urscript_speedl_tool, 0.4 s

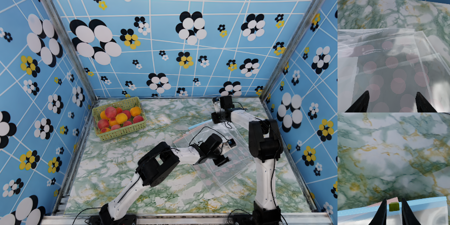R 283 863 669, -10 83 55, 96 -5 26, 20. L 295 864 424, 78 59 23, 28 1 -96, 66. Camera 884, -1 77 64, 100 1 0

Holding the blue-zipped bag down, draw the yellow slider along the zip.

speedl(in_tool([0.000, -0.033, 0.000, 0.00, -0.01, -0.01]), a=5) # right
rq_move(243) # right
speedl(in_tool([-0.001, -0.001, 0.000, 0.00, 0.00, 0.00]), a=5) # left
rq_move(73) # left
